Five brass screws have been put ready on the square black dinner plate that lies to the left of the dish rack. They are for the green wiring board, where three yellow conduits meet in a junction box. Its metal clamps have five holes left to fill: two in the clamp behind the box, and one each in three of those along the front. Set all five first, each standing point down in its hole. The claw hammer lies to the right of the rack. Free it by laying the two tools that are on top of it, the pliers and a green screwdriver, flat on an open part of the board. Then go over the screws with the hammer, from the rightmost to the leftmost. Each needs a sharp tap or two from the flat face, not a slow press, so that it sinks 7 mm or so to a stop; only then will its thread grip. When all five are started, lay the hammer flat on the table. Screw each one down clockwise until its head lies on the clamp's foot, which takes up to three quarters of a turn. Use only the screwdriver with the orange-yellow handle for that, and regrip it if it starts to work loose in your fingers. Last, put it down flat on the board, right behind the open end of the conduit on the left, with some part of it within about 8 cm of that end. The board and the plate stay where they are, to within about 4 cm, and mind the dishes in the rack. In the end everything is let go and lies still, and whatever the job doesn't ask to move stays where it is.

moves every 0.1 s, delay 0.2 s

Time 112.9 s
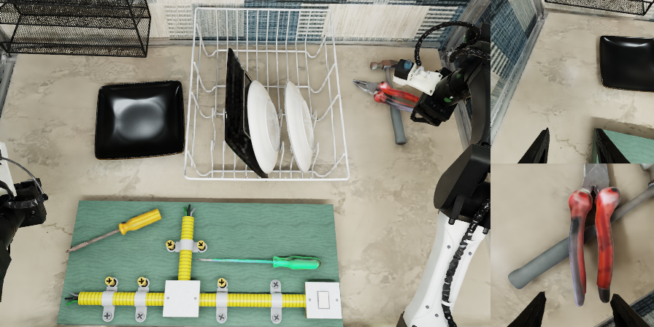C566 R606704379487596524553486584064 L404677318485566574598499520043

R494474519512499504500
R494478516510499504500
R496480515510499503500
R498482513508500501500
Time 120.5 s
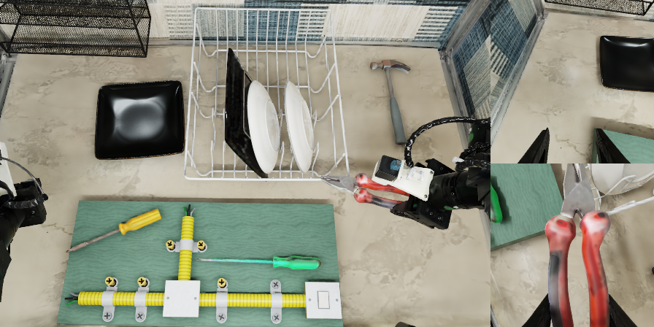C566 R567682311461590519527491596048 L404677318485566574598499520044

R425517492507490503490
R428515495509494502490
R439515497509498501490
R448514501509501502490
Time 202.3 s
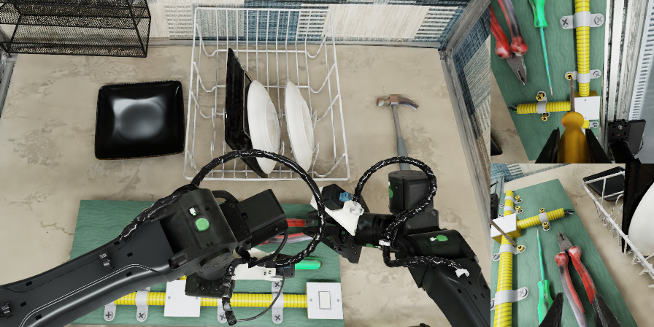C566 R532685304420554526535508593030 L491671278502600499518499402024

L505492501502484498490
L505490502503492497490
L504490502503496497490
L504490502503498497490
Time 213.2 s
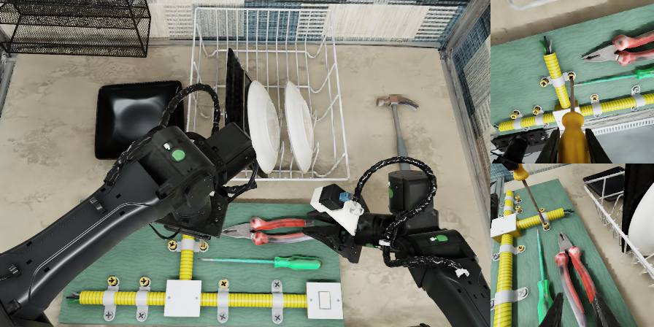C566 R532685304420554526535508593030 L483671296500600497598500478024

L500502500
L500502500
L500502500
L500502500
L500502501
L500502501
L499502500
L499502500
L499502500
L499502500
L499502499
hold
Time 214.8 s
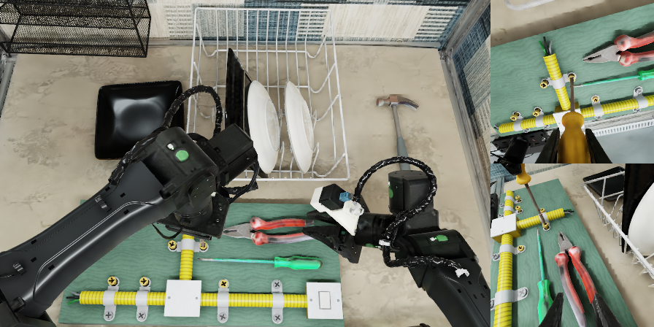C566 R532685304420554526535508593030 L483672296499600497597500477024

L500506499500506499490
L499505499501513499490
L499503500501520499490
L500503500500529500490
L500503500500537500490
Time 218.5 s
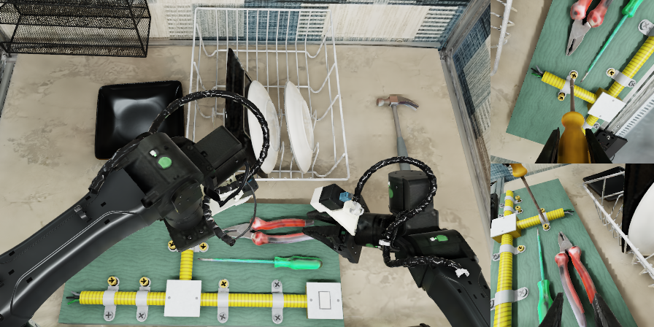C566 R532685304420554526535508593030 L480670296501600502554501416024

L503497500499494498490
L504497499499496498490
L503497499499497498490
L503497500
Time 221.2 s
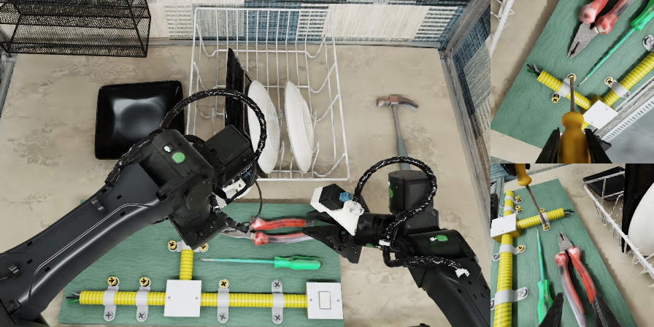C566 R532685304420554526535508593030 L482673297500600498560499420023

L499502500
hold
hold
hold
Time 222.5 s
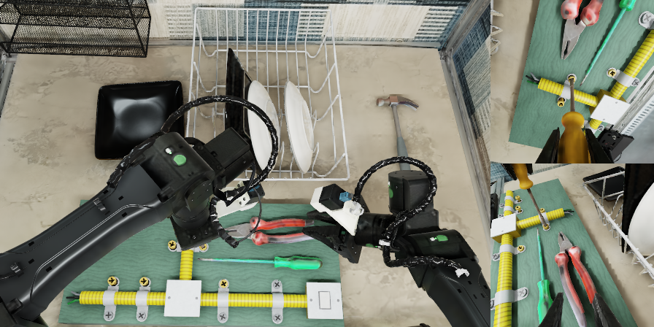C566 R532685304420554526535508593030 L482674297499600499528499404023

L500505501501583500490
L500504501500562500490
L500503500500539500490
L500502499499497500490
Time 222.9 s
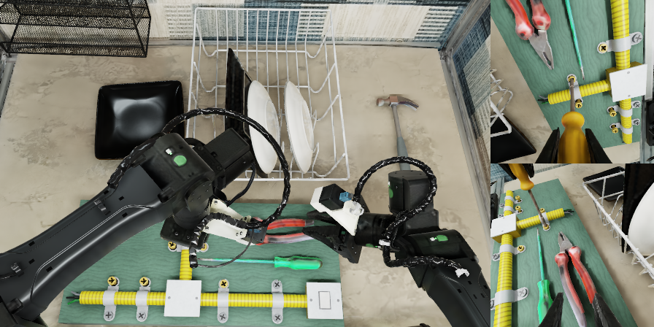C566 R532685304420554526535508593030 L482675297500600500458500409023

L500501498498464500490
L499495498499463499490
L499489497500473498490
L498482496502485496490
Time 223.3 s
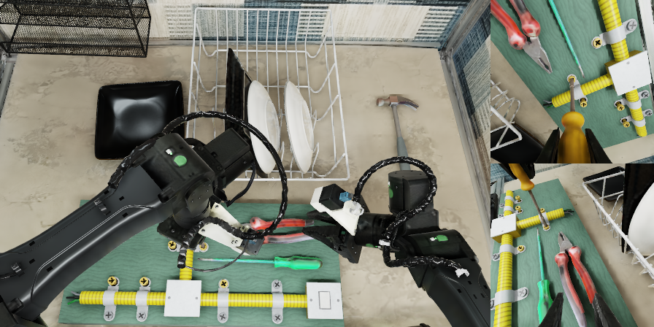C566 R532685304420554526535508593030 L482675297500600500466500406023

L496476496504492494490
L496476496504495494490
L496477496504496494490
L498482497503497496490
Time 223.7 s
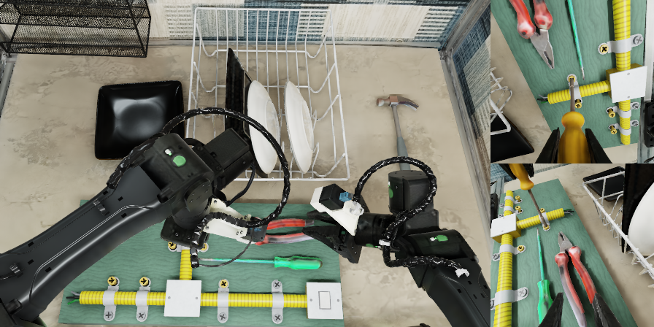C566 R532685304420554526535508593030 L482673297501600501476502403023

L499486498502497497490
L499487498502498497490
L499487499502498497490
L500488500502498497490
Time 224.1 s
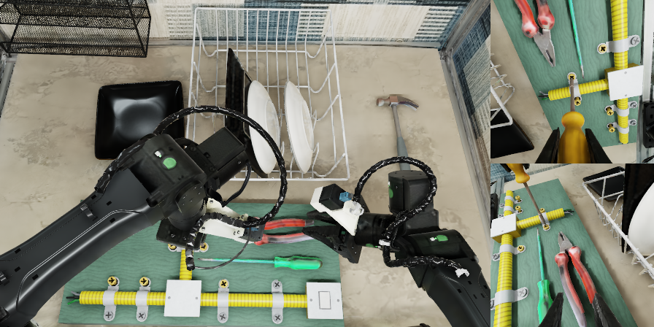C566 R532685304420554526535508593030 L481672296501600502478502403023

L500489500502499497490
L501492500501499497490
L501497500
hold
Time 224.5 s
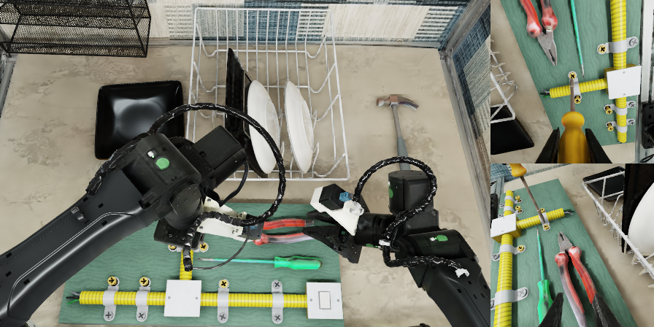C566 R532685304420554526535508593030 L481669296504600504479505402023

L502502500
L501502500
L501502500
hold
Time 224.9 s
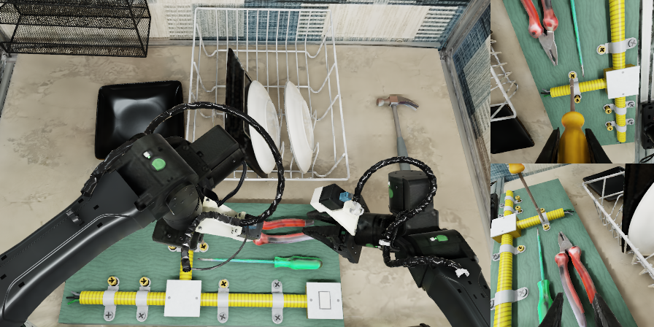C566 R532685304420554526535508593030 L481669296504600504479504402023

hold
hold
hold
hold
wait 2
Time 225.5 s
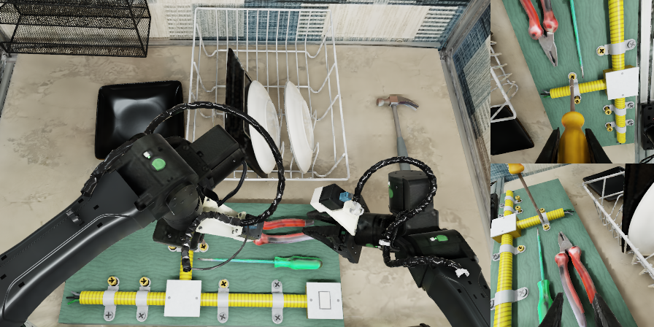C566 R532685304420554526535508593030 L481669296505600504479505402023

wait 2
L494489497503496497490
L489477494506490493490
L482476494503467492490
L478480496499447492490
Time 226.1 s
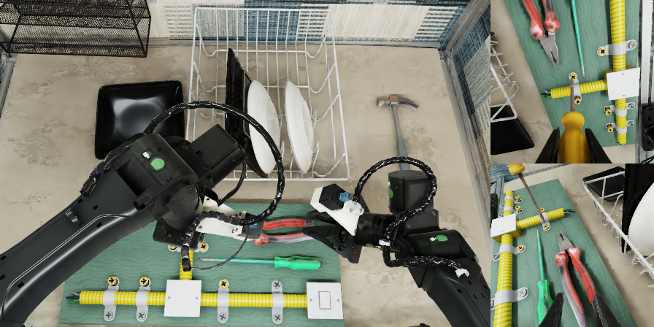C566 R532685304420554526535508593030 L480666295508599506485508401023

L476492498494431494490
L476502498489423495490
L477505497488419495490
L477502497490417494490
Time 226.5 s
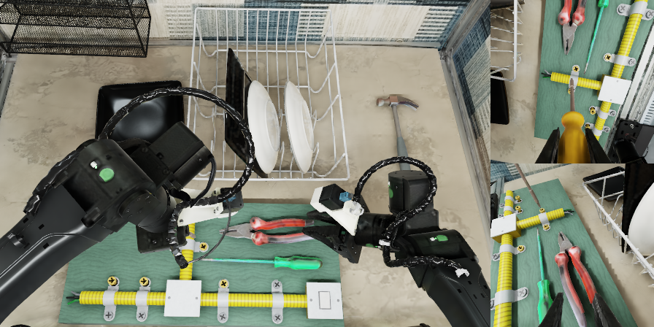C566 R532685304420554526535508593030 L473662294510599509537505407023

L481504498490416495490
L485508500490416497490
L492514503489420499490
L496520505488425502490
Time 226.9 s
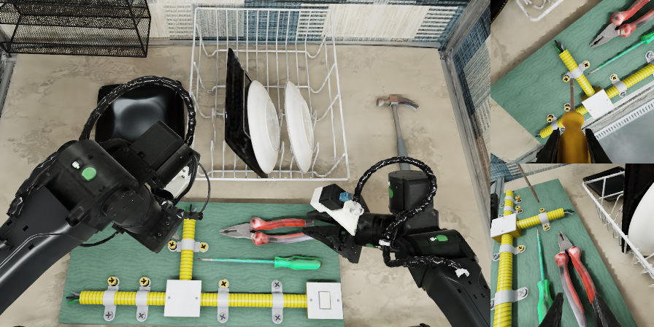C566 R532685304420554526535508593030 L468663294508599507592495462024

L499518505490447503490
L500514504493468503490
L500508502497484502490
L499504500499492502490
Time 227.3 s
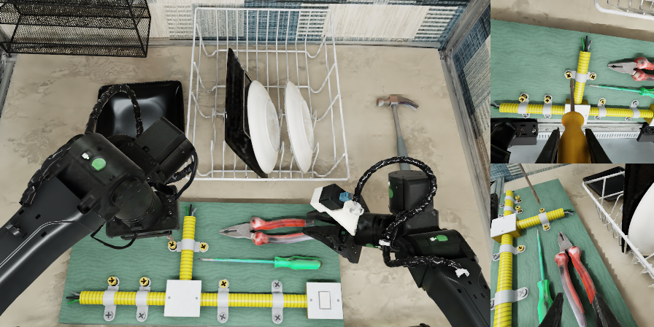C566 R532685304420554526535508593030 L468667296505600502598494519024

L498504500499495502490
L498504500499497503490
L498504500499499503490
L498504500
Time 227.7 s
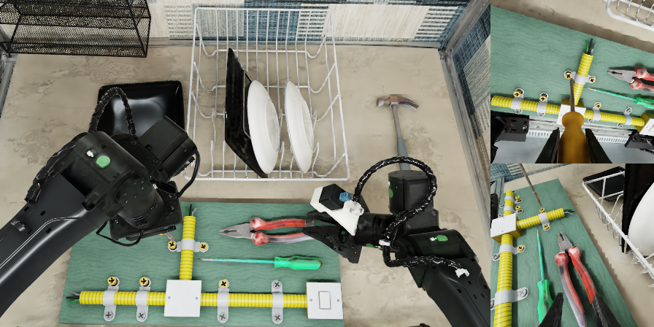C566 R532685304420554526535508593030 L468667296506600503596494526024

L498504500
L498503500
L498502500
L498501500
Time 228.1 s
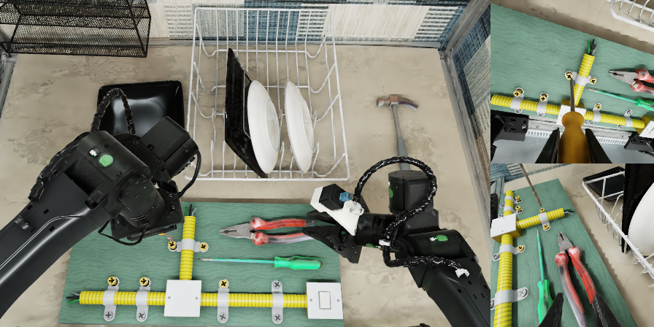C566 R532685304420554526535508593030 L468667296504600502596495527023

hold
hold
hold
hold
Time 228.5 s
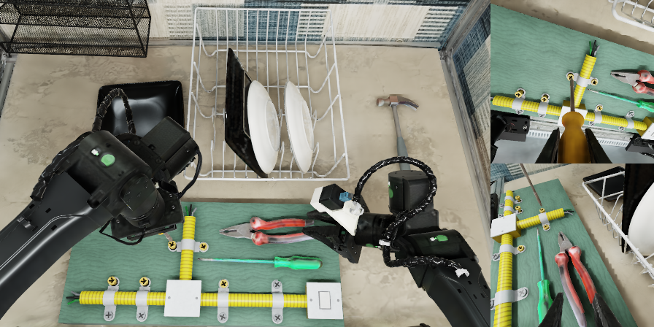C566 R532685304420554526535508593030 L467668296503600502596497527023

hold
L501503500499500500490
L502505501498500501490
L502508502497500502490
L503509502496500502490
L503508502497500502490
L503506501
L502503500
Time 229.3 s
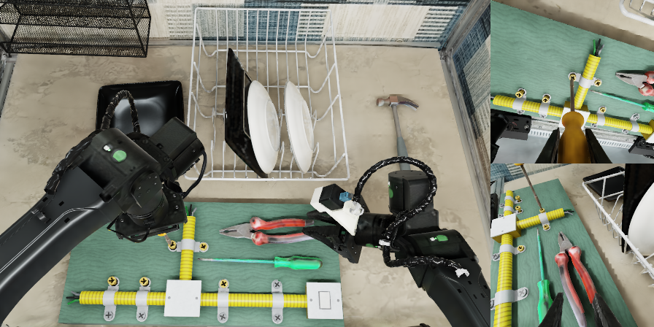C566 R532685304420554526535508593030 L468671297500600498596500527023

hold
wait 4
L501504500499503500490
L501507499500507500490
L500506499500514500490
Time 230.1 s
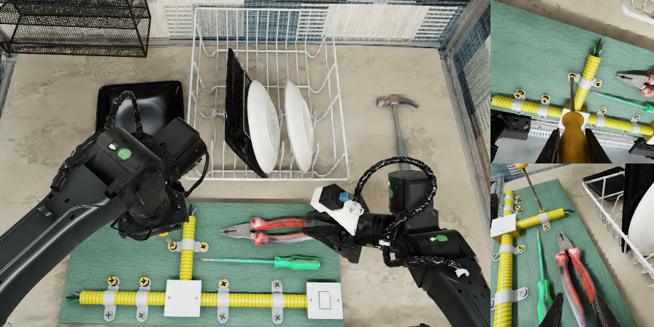C566 R532685304420554526535508593030 L468672297500600498597501526023

L500503499500521500490
L499502499501530500490
L499502499501538500490
L498502500501551500490
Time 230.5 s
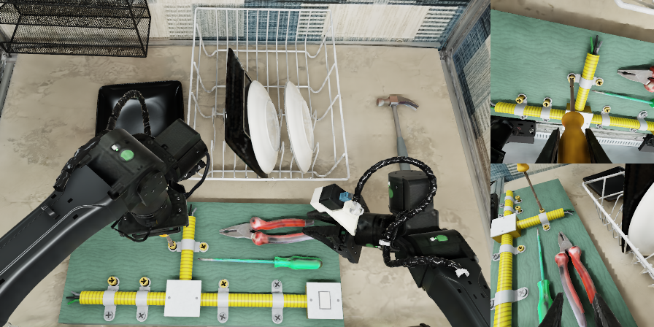C566 R532685304420554526535508593030 L468673297500600497599500512023

L498502500501562500490
L498502500501570500490
L498503500501574500490
L498503500500576500490
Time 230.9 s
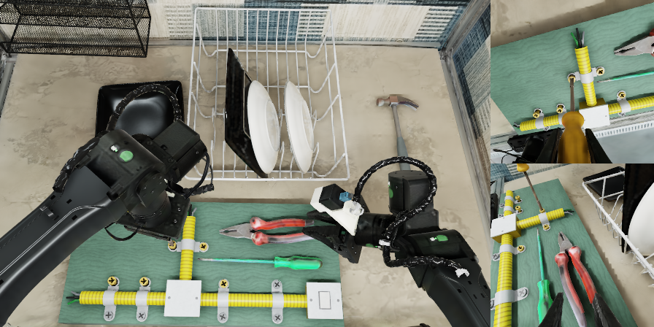C566 R532685304420554526535508593030 L468673297499600498588500453023

L498504501500577499490
L499504501500578499490
L499504501500578499490
L499504501500578500490
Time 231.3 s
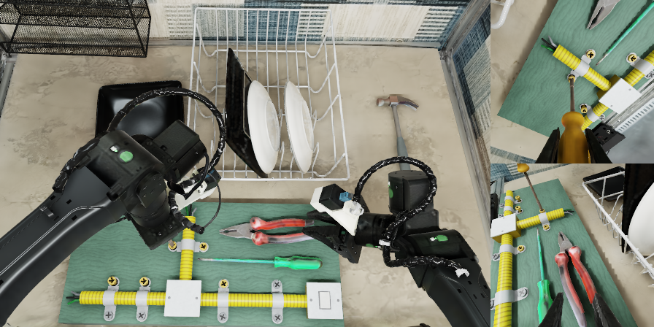C566 R532685304420554526535508593030 L467673297499600499544499410023

L499504502501578500490
L499504502500579500490
L499504502500579500490
L500504502500579500490
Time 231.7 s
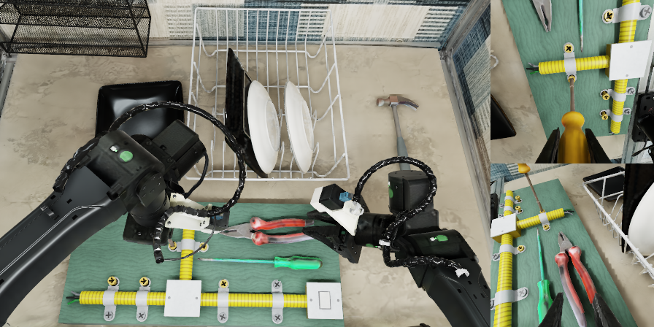C566 R532685304420554526535508593030 L467674298499600500472500404023

L500504502500579500490
L500501501500544500490
L499499501499510500490
L497490499501495498490
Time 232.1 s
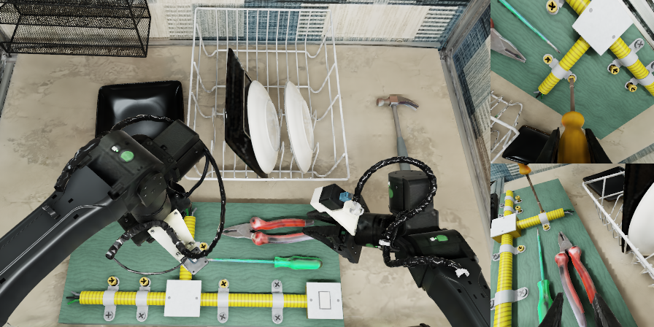C566 R532685304420554526535508593030 L467674298500600500417500444023

L496482498504494496490
L495476496506496494490
L494470495508497492490
L496475495505478493490
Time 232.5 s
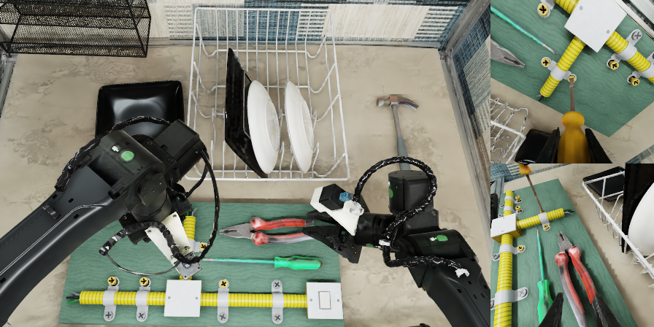C566 R532685304420554526535508593030 L467674298500600500418500442023

L498484496501459495490
L500491497498443496490
L502492498498435495490
L502492499498431495490
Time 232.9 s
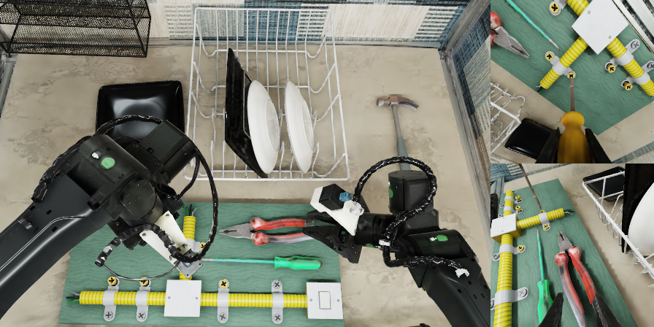C566 R532685304420554526535508593030 L466670296502600504437504422023

L503492499498429494490
L503492500498428494490
L503492500499428494490
L504495500498428495490
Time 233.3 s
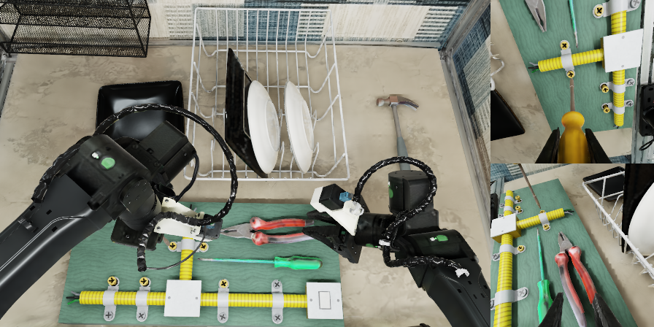C566 R532685304420554526535508593030 L465670296501600503506503400023

L506497500498428496490
L505497500498447496490
L505496500499467497490
L505494500501483497490
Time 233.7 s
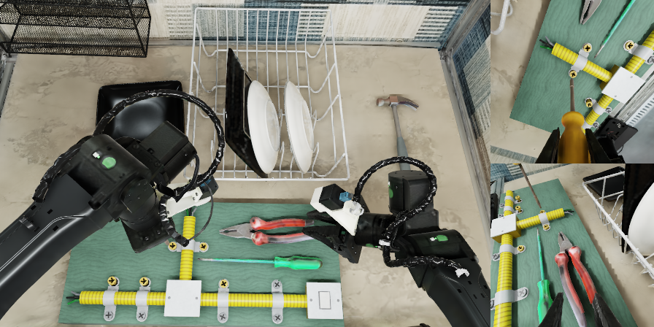C566 R532685304420554526535508593030 L465671296500600501559501419023

L505494500501491497490
L505494500501495497490
L505494500502498497490
L505494500502499497490
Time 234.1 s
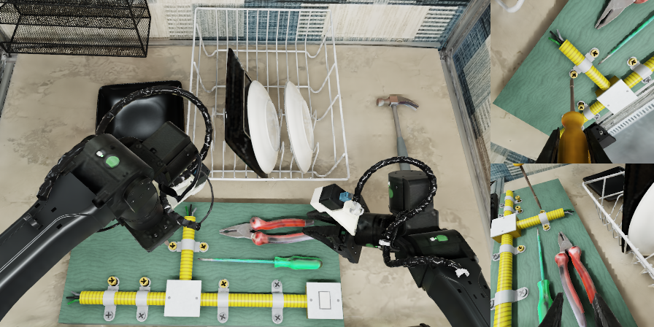C566 R532685304420554526535508593030 L465671296500600501570501429023

L504494501502500497490
L503494501502500497490
L502494502502501497490
L502494502502501498490
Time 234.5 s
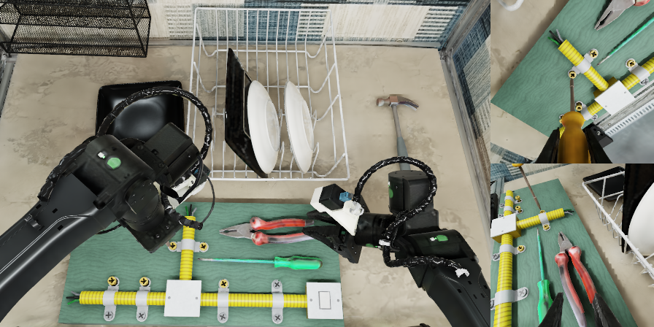C566 R532685304420554526535508593030 L466671295500600501571500429023

L501495502
L501496502
hold
hold
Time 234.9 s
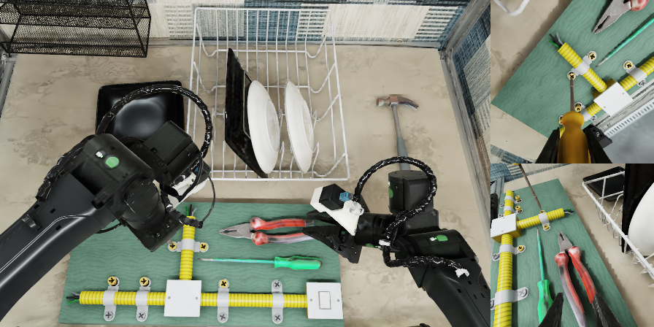C566 R532685304420554526535508593030 L467670296502600502571500429023

hold
hold
hold
hold
hold
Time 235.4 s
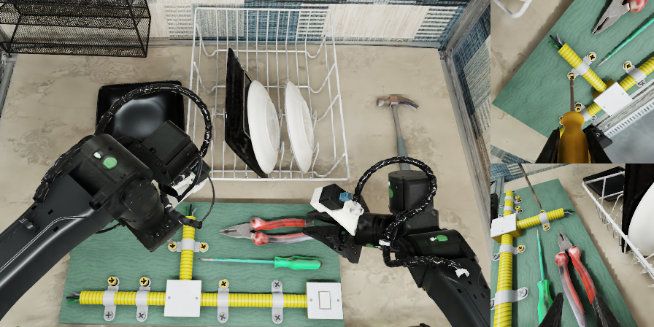C566 R532685304420554526535508593030 L467669296502600502570500429023

L500503501499500501490
L501506501498500502490
L501509502497500502490
L502512502496500503490
L502514502495500504490
L502515502495499504490
L501513502496499504490
L501510501497499503490
L500509501497499502490
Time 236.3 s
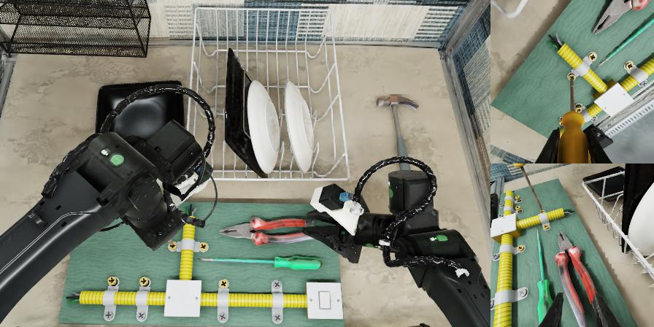C566 R532685304420554526535508593030 L467671296501600500570500429023

L500509501497499502490
L500509500497499503490
L500509500497500503490
L500508500497499503490
L499505499
L499502499
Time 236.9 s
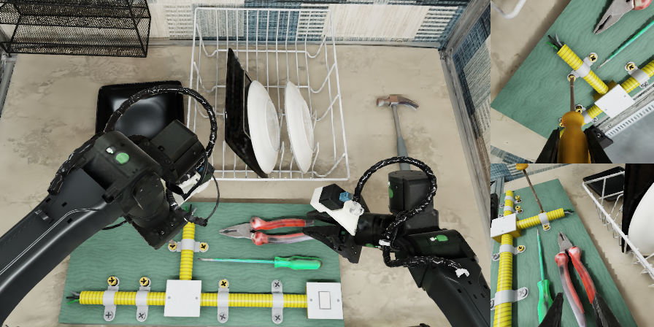C566 R532685304420554526535508593030 L468673297499600499570500429024

hold
hold
hold
hold
hold
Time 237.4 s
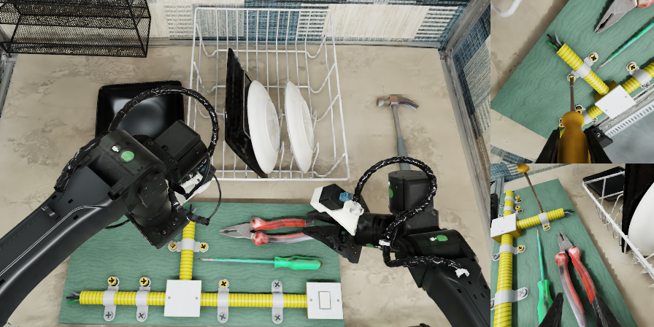C566 R532685304420554526535508593030 L468673297499600498570500429024

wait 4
L500504500500504499490
L500507500500506499490
L500507500500514499490
L499506500501521499490
L499505501501531499490
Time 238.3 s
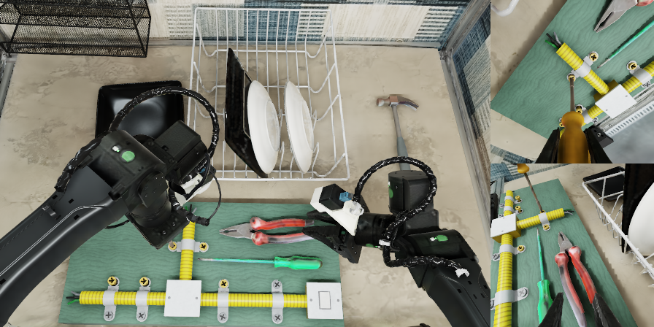C566 R532685304420554526535508593030 L467674297499600498568499427024

L499504501501538499490
L499504501501549499490
L499505501501558499490
L499505501501564499490
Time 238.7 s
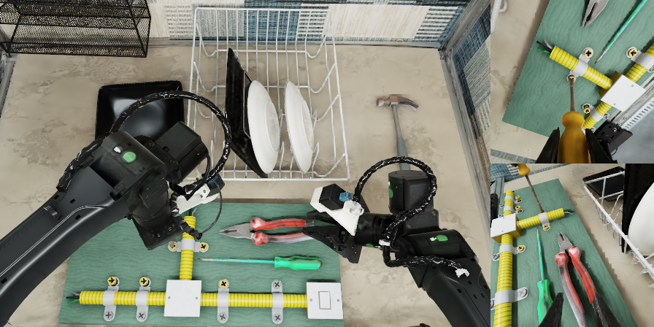C566 R532685304420554526535508593030 L467674297498600499536499407024

L500505501500567499490
L500505501500569499490
L500505501500570499490
L500504500500552499490
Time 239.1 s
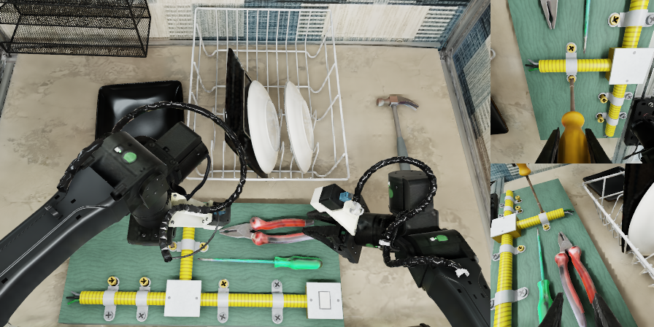C566 R532685304420554526535508593030 L467675297498600499483499401024

L500504500500533499490
L500503499499495499490
L500502498499464499490
L499496497500464497490
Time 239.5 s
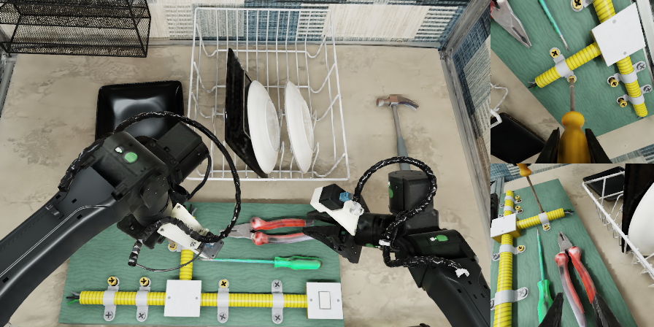C566 R532685304420554526535508593030 L467675298498600500449499414024

L498490497501474496490
L497483495504487494490
L496477494506493493490
L497478495506496493490
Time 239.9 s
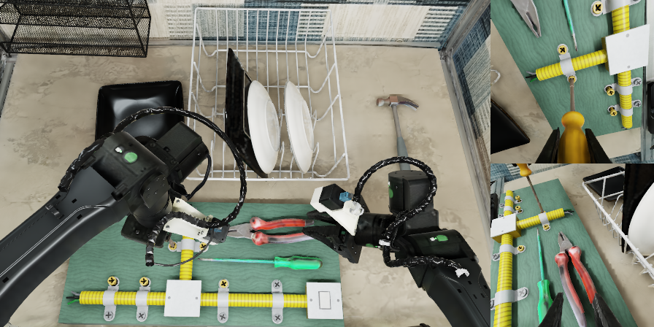C566 R532685304420554526535508593030 L467674297499600501476500403024

L498484496504498494490
L499491499502499496490
L501494500502499497490
L501494500502499497490
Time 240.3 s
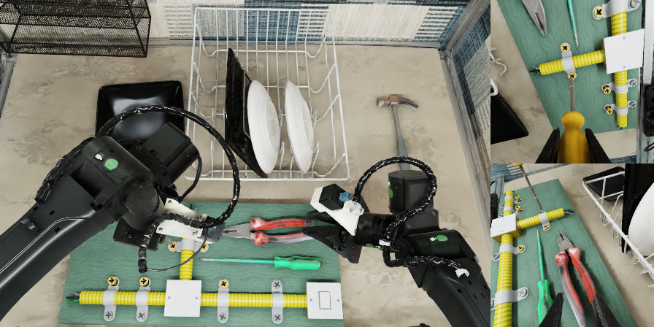C566 R532685304420554526535508593030 L466671296502600504478504403024

L501494500502499497490
L501494500502500497490
L501495500502500497490
L501496500
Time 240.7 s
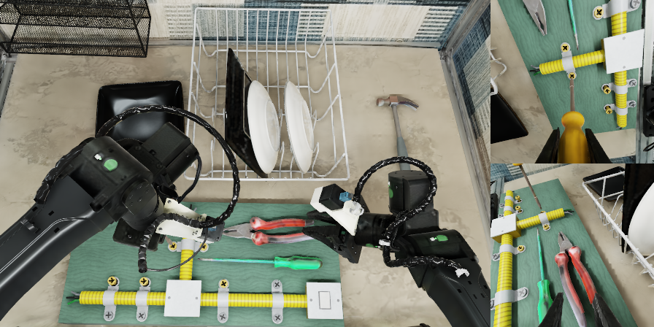C566 R532685304420554526535508593030 L466670296503600504478505403024

L502499501
L502501502
L501501502
hold
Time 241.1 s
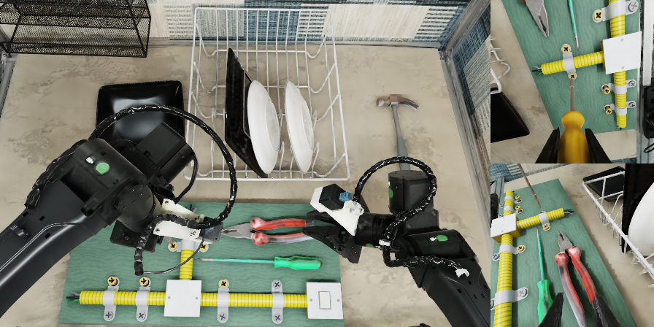C566 R532685304420554526535508593030 L466669296504600505478506403024

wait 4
L496489495503497496490
L492477490507494492490
L489477483505473490490
L487484478499454490490
